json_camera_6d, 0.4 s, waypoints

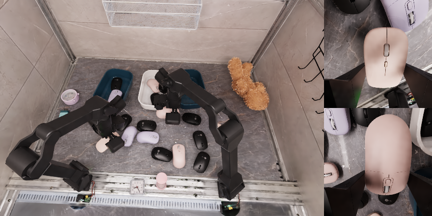R 50 23 834, -1 53 85, 7 -85 53, 54. L -245 146 791, -14 62 77, 68 63 -38, 51. Camera 821, 2 -52 -85
{"right": {"position": [0.050, 0.023, 0.834], "rotation": [-0.997, -0.066, 0.027, 0.070, -0.847, 0.527], "gripper": 0.054}, "left": {"position": [-0.245, 0.146, 0.791], "rotation": [0.717, -0.473, 0.513, 0.683, 0.626, -0.377], "gripper": 0.051}}

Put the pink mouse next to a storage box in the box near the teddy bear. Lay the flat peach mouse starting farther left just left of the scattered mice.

{"right": {"position": [0.050, 0.023, 0.834], "rotation": [-0.997, -0.065, 0.028, 0.070, -0.847, 0.527], "gripper": 0.040}, "left": {"position": [-0.360, 0.121, 0.804], "rotation": [0.314, -0.697, 0.644, 0.947, 0.279, -0.160], "gripper": 0.040}}
